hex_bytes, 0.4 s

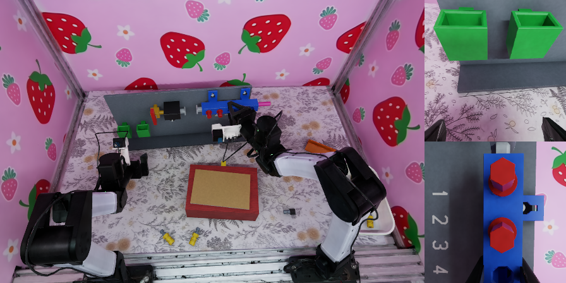R 68 667 569, -51 3 86, -1 -100 3, 30. L -280 811 459, 1 51 86, 100 -4 2, 93. Camera 874, 1 84 55, 100 -1 0

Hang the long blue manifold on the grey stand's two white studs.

7E57FC846800800800FFF800800800800800800000
